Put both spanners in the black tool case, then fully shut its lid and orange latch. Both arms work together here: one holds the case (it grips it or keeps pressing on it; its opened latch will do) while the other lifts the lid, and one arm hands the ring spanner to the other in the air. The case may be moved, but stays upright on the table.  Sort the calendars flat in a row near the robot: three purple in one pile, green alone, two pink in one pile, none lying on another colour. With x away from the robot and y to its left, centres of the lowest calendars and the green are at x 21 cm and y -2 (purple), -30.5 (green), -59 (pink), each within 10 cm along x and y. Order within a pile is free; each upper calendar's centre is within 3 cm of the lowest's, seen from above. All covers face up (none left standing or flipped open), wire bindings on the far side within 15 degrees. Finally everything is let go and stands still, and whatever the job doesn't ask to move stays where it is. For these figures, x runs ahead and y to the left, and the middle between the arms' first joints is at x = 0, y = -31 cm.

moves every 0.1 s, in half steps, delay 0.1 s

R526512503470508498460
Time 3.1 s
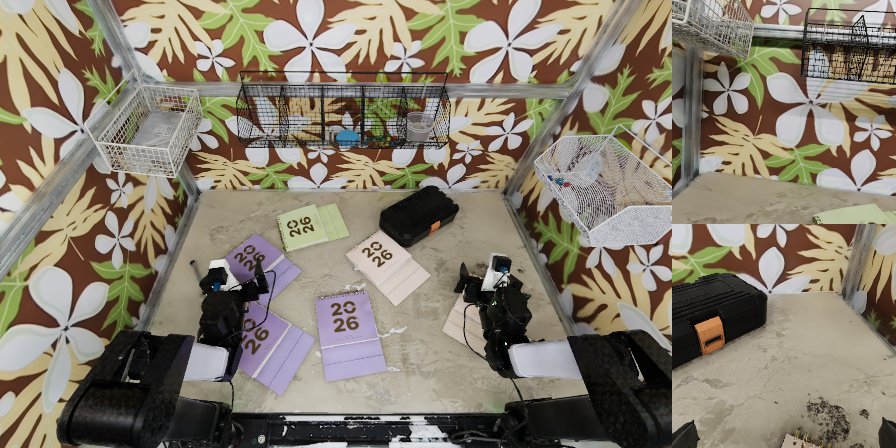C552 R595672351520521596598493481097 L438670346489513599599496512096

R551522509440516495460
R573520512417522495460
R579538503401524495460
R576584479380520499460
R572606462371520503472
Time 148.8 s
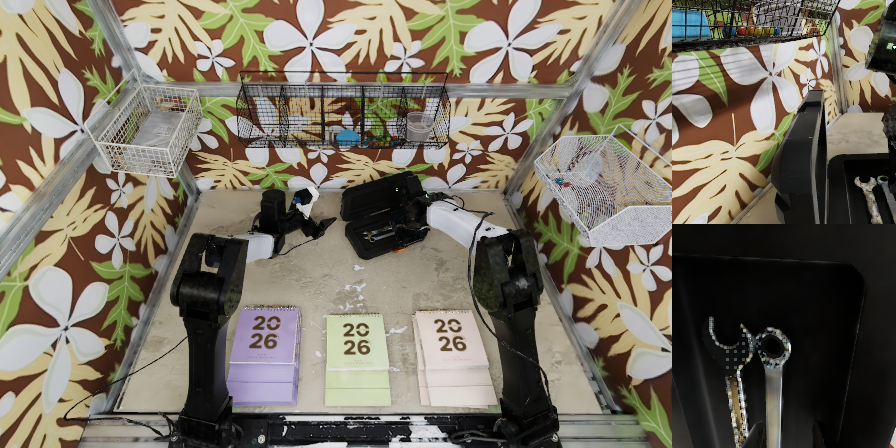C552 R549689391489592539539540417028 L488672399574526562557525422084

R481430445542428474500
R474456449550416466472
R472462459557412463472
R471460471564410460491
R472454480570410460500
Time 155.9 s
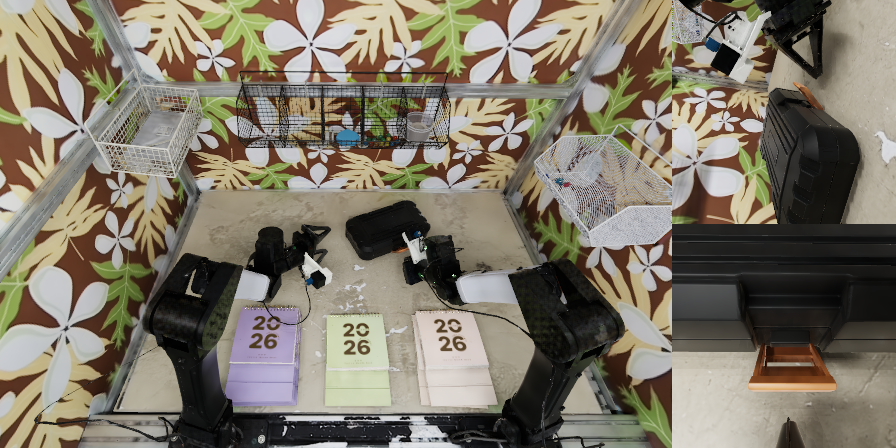C552 R551695372471566569592499540000 L489672374574526563484596478077

R493492513
R495488513
R492482517
R490478520
R489476524
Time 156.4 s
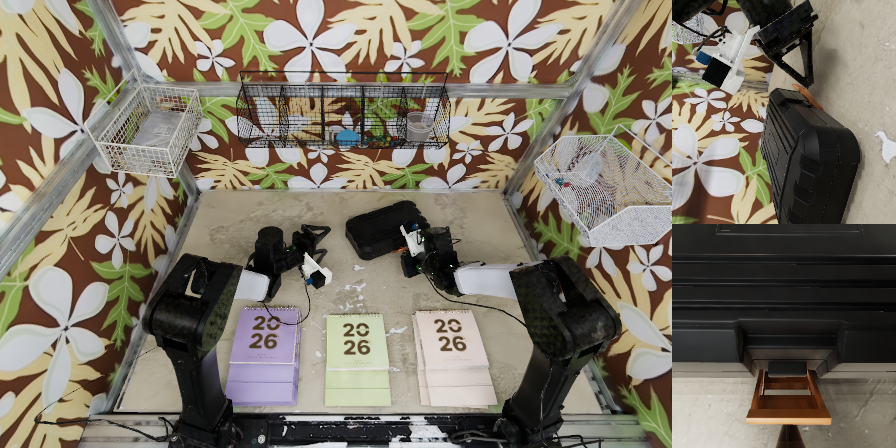C552 R550692375471567568592499540000 L489672374574526562484596478077

R486478526
R486488526
R484498525
R488506520
R488510516
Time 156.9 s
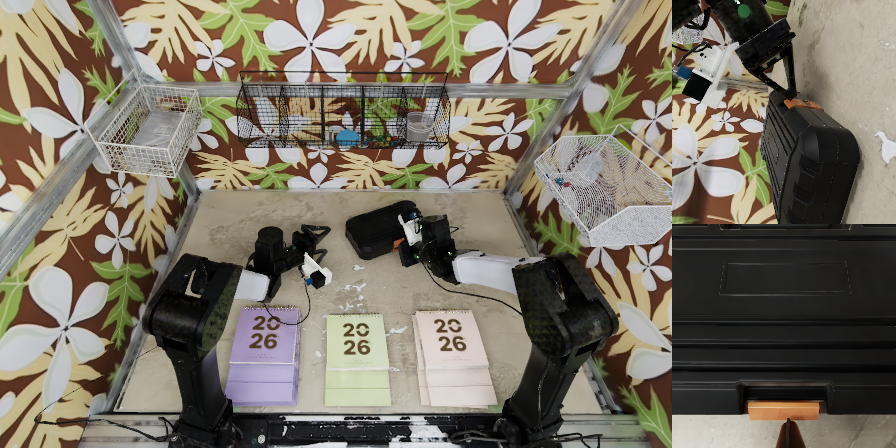C552 R548688380471567568592499540000 L489672374574526562484596478077

R489506514
R489502512
R499494487
R510488463
R514468452490498498500
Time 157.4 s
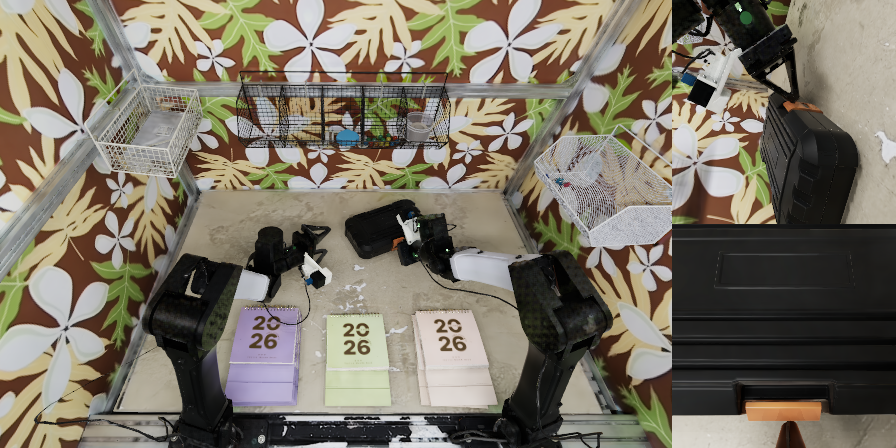C552 R549690379472569567592499540000 L489672374574526562484596478077

R514440454481498494500
R510422472477498491500
R507428477472498490500
R508458471472498490540
R512486464474498488540
